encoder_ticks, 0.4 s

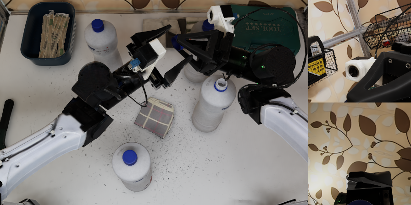R joints 17 91 56 60 -57 102, 348 -54 365, 22 94 24, 21 19 -96, 30. L joints -40 89 58 42 15 14, 343 -43 366, 54 -82 20, -76 -58 -30, 69. Camera -1 -2 854, 40 1 -92, 0 -100 -1
2238,3078,2681,2731,1399,3209,30,1589,3058,2711,2526,2221,2212,69

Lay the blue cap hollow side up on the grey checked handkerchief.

2238,3078,2681,2731,1398,3209,14,1588,3056,2711,2523,2219,2213,27
